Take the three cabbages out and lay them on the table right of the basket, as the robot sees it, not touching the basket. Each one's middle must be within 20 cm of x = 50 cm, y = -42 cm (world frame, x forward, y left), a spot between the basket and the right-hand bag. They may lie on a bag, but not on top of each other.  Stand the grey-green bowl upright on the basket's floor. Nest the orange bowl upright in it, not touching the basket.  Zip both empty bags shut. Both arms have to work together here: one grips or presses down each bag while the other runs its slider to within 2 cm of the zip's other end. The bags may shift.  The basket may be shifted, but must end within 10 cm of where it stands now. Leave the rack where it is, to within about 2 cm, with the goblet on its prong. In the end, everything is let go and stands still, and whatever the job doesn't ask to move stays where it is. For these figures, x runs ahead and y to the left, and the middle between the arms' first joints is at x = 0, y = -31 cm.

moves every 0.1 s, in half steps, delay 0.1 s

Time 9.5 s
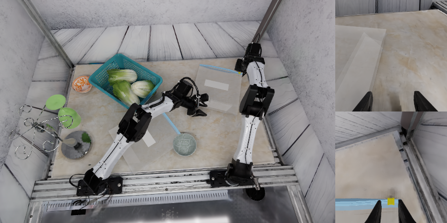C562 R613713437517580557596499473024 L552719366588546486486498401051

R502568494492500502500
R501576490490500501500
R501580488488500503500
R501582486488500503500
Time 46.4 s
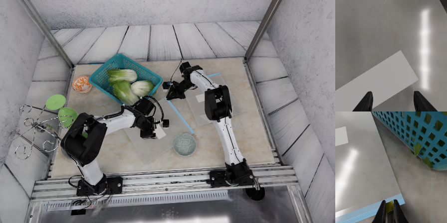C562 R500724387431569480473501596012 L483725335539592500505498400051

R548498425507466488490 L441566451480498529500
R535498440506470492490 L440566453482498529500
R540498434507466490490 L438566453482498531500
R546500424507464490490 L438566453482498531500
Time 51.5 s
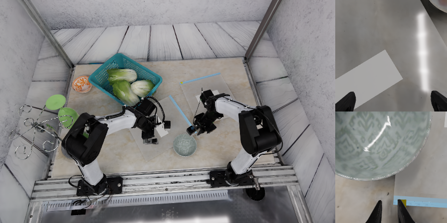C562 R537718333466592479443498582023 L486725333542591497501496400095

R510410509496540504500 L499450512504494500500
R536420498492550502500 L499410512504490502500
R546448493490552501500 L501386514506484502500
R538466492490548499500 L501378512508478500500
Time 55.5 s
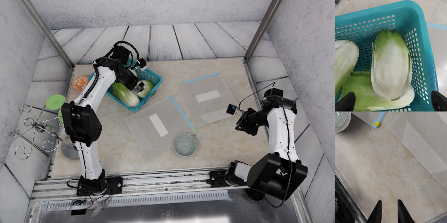C562 R578689329470594515544500590023 L459688389524591534570508429095

L489496517508496502500
L489498515506496502500
L491498510
L496500506
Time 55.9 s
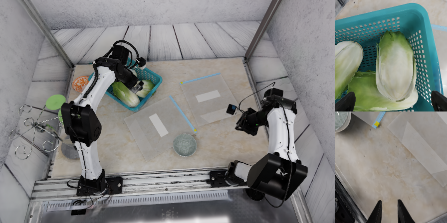C562 R578689329470594515544500590023 L457687391523590537571511430095

hold
hold
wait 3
L504500502492490496500
L506498506486478491500
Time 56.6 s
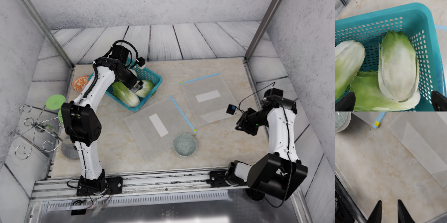C562 R578689329470594515544500590023 L457687391522590537571511431095

L508502506479468489500
L506508496473462486500
L507512488469460486500
L505516482467460486500
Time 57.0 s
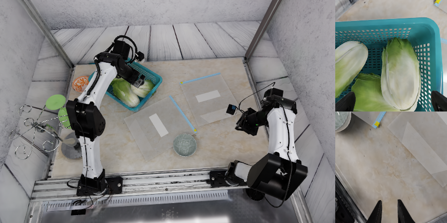C562 R578689329470594515544500590023 L458686396522591536581504442095

L511528485469466488500
L515542487470472490500
L517564485476482493500
L519570485482492495500
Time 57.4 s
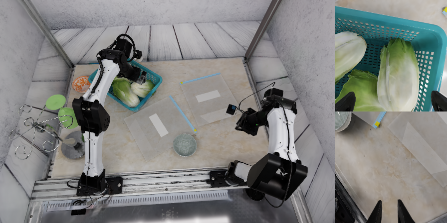C562 R578689329470594515544500590023 L458690398520593530590494457095

L519566485488498495500
L518540493
L520532497
L522526499
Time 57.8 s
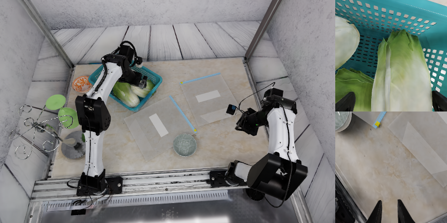C562 R578689329470594515544500590023 L458699397519595526592492461095

L520530495
L520526493
L523526491
L521526489
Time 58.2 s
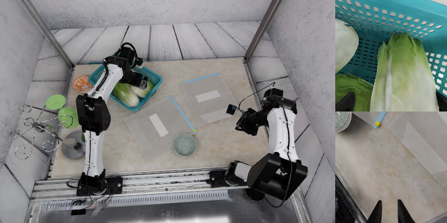C562 R578689329470594515544500590023 L459702398520594527592491462095

L519528489
L517530489
L515526487
L513524487
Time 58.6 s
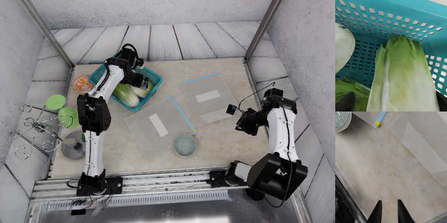C562 R578689329470594515544500590023 L460704399521594528592491461095

L511522485494502502500
L511520485494502502500
L511520485494502502500
L509520484494504502500
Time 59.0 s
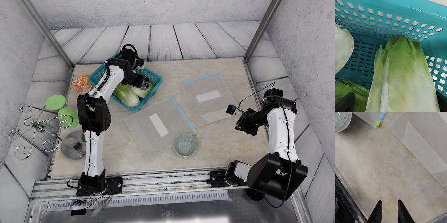C562 R578689329470594515544500590023 L460704399521594528592491461095

L507516484494504502500
L505510490
L502504496
L500504496
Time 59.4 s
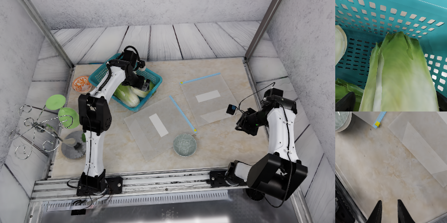C562 R578689329470594515544500590023 L461706397521594526591490460095

L500504496
L500502496
L500502496
L500502496
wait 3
L500502498500500500460
L500500498500498500460
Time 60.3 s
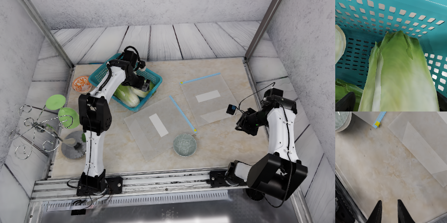C562 R578689329470594515544500590023 L462706397522594525591489460086

L496502500500498502474
L492500502500496502480
L492500502500498502480
L492500502500498502480
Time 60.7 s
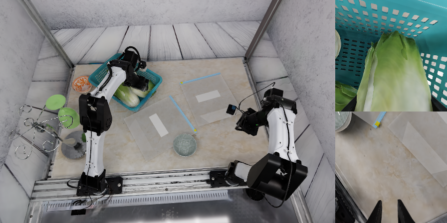C562 R578689329470594515544500590023 L463707397523594525591489459071

L492500502
L494500500
L494500500
L492500502
L492500502
L492500502
L494500502
L494500500
L498454500510494497490
L502408498518492493490
L506364498529490490490
L512320501537490484490
L514332509537492484490
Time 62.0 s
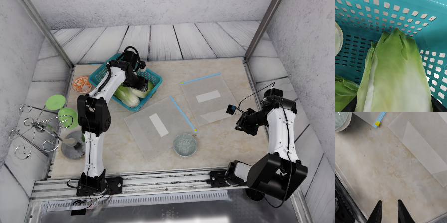C562 R578689329470594515544500590023 L462703395522594527592490461071

L519320511543492482490
L527320514543490480490
L525350513539492484490
L553346521547490481490
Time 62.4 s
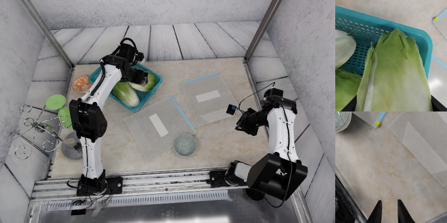C562 R578689329470594515544500590023 L465687395525589537592489463071

L579346526555488477490
L567364528551488479490
L572390530549490479490
L568414536545488478490
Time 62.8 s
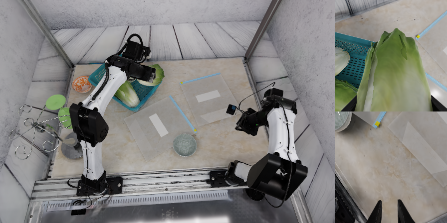C562 R578689329470594515544500590023 L477678395529582549592490462071

L572426542547486479490
L552420541543486478490
L564420542543488478490
L570424544545488476490
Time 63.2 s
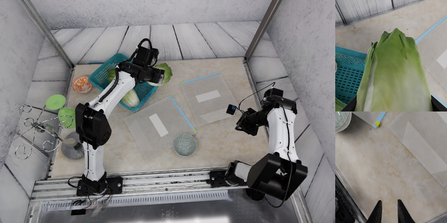C562 R578689329470594515544500590023 L487680396530577556593490464071

L580436546545488476490
L564446540537490480490
L568454542535490480490
L570462546537488480490
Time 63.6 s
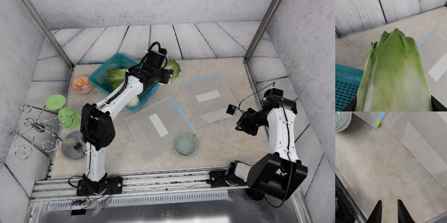C562 R578689329470594515544500590023 L498679398533569565593490464070

L579466548539488478490
L562460543533490480490
L568458540535490480490
L572450542537488478490
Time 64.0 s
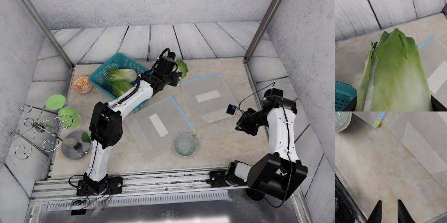C562 R578689329470594515544500590023 L508685400533563570593491465070

L583442549541488474490
L568432544537490474490
L568432542540490472490
L566434544542488472490
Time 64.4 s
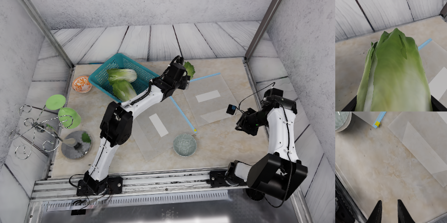C562 R578689329470594515544500590023 L518692402532558575594492466070

L577440548546488468490
L560438541540490472490
L554452533538490472490
L550456533540490472490
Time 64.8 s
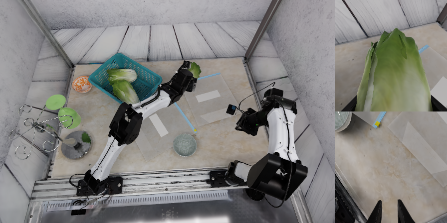C562 R578689329470594515544500590023 L528698405533550580594492467070

L552462539544488468490
L542452534538490472490
L533462528536492472490
L525464527536492472490
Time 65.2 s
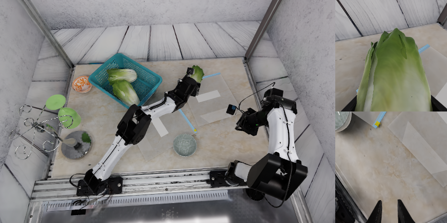C562 R578689329470594515544500590023 L533708406532543584595492468070

L520466529540492470490
L515470525533492474490
L511480517529494478490
L509476515527494479490
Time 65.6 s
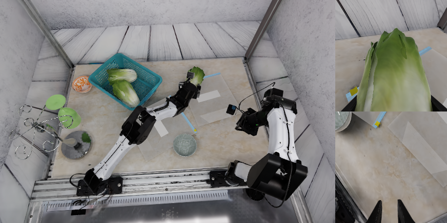C562 R578689329470594515544500590023 L535713408532534588595489470070

L507478512525496481490
L505484510521496483490
L504488508517496487490
L502492506515496489490
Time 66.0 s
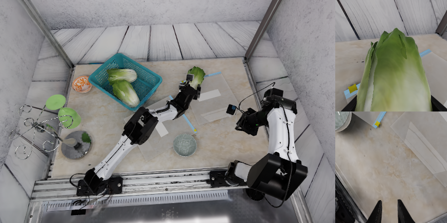C562 R578689329470594515544500590023 L536715409533526591594486470070

L502496504513498491490
L502500504512498493490
L500504504510498495490
L500508502508498494490
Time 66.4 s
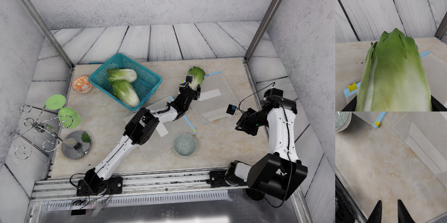C562 R578689329470594515544500590023 L536716410533522592594485470070

L500508502506498496490
L500506502506498496490
L500506502
L500506502
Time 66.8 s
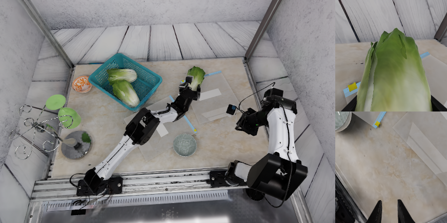C562 R578689329470594515544500590023 L536716410533519593594484470070

L500506502
L500506502
L500506502
L500506502
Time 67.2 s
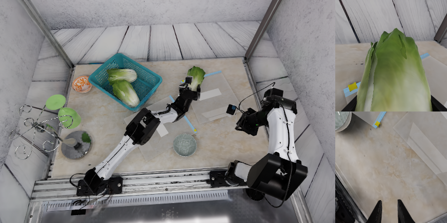C562 R578689329470594515544500590023 L536716410532517593594483470070

L500504500
L500506500
L500504500
L500504500
L498504500
L498504500
L498504500
L498504500
L498504500
L500504500
L500504500
L498504500
L498504500
L498504500
L500504500
L500504500
L500504500
hold
L500504498498500502527
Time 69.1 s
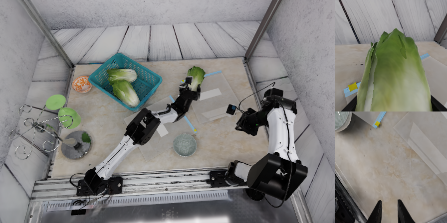C562 R578689329470594515544500590023 L536716410532516593594483470070

L500504500498500502527
L500502500498500500520
L502476502506500494500
L504474502506500492500
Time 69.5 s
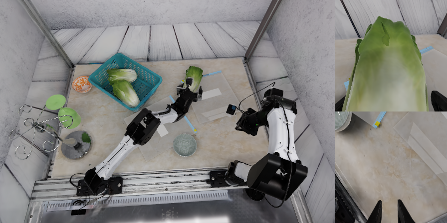C562 R578689329470594515544500590023 L536720409532521592595487471095

L504474502506500492500
L499432488498494492500
L493390474492490494500
L474356459486482493500
L482354469494486492500
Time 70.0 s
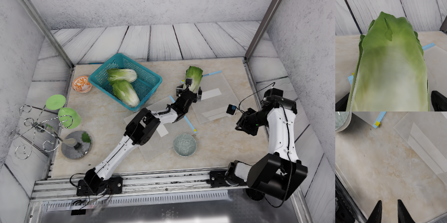C562 R578689329470594515544500590023 L534720407529527592596488474095

L474326471497482488500
L451346473491474487500
L428374466478466491500
L414392465474464491500
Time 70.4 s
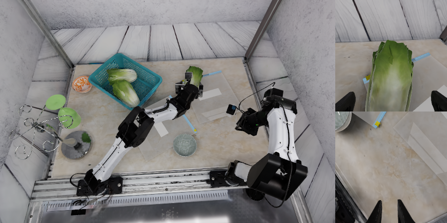C562 R578689329470594515544500590023 L531703402522533592597484482095

L406408465472462490500
L417428471478468493500
L413442471478468495500
L405444475478468495500
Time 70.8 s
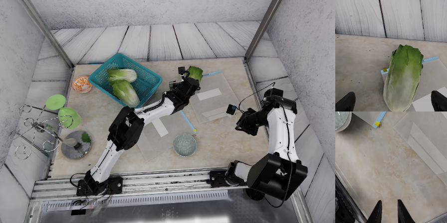C562 R578689329470594515544500590023 L521694397510546588598481499095

L403438479482468493500
L395422482484466491500
L391414482486464491500
L401416481486468491500
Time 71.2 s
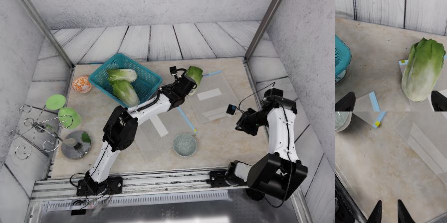C562 R578689329470594515544500590023 L509695394498558581597483515095

L401416481486468491500
L399414476486466491500
L405416477486470491500
L403418475485470489500
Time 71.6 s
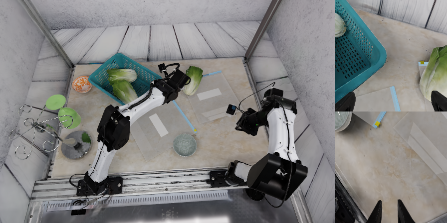C562 R578689329470594515544500590023 L496691391486567573594486531095

L401420471483470489500
L410426469485472489500
L406430467482470491500
L402436465480468491500
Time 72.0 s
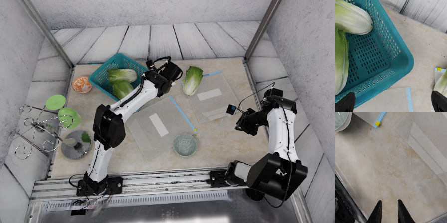C562 R578689329470594515544500590023 L483687389477575562588489546095

L416440467482474491500
L412460469478470493500
L408480469472468492500
L411504477468474498500
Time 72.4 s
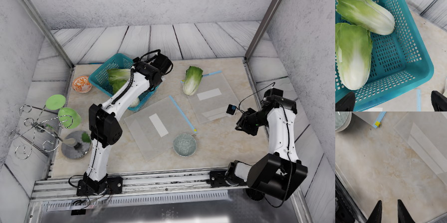C562 R578689329470594515544500590023 L470681387472582550579490561095

L413538483464482506500
L423558484461492510500
L451542481470498508500
L467526488478502507500
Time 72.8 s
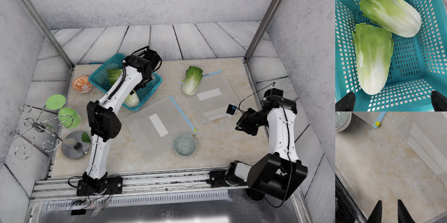C562 R578689329470594515544500590023 L459688387466587535573501568095

L476516495486502505500
L476516501488502505500
L474518503488500505500
L474514503488500503500
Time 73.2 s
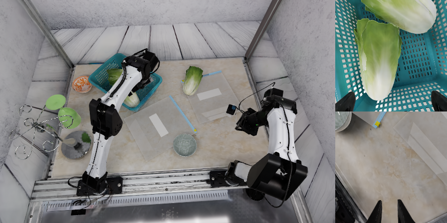C562 R578689329470594515544500590023 L456693387464589528573508567095

L478508499490500503500
L480502497492502504500
L482500497492502504500
L482502497492502504500
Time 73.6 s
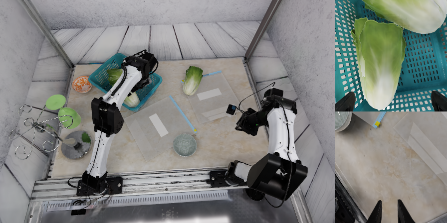C562 R578689329470594515544500590023 L454697388463590524573512567095

L480504499492500504500
L480500495494500502500
L484492495
L486488493
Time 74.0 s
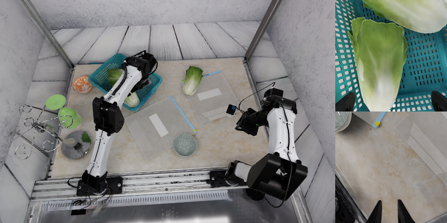C562 R578689329470594515544500590023 L453699388463590522573514566095

L488488493
L488488493
L488486493
L488488493
L490488493
L494488494
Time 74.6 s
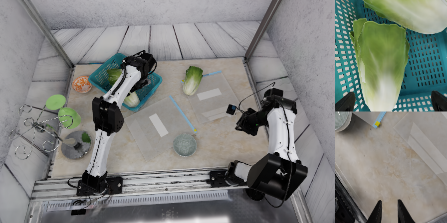C562 R578689329470594515544500590023 L452699388462590520573516566095

L498486496
L500486498
L500486500
L500486502
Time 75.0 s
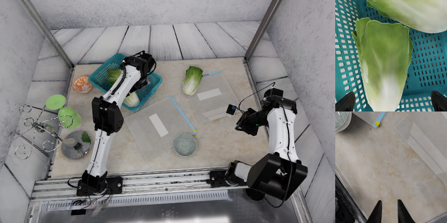C562 R578689329470594515544500590023 L451699388462590519573517566095

L502486502
L502488502
L502490502
L502494502
